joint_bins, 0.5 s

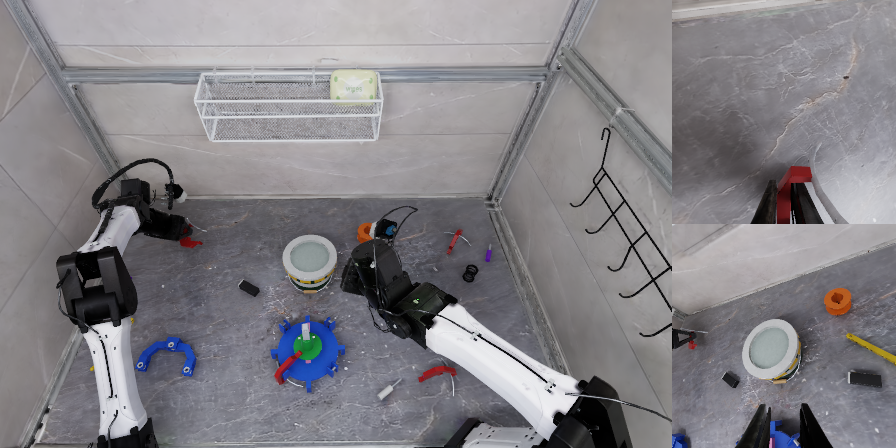R joints 40 73 58 -21 18 42, 329 -104 232, 79 24 -56, -1 -92 -40, 22. L joints 13 142 123 -45 25 23, 579 363 48, 47 -34 -82, -33 -92 19, 8. Camera -120 -51 885, 65 -1 -76, -2 -100 0

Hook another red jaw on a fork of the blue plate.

168 190 155 171 204 149 66 109 117 127 99 131 80 0
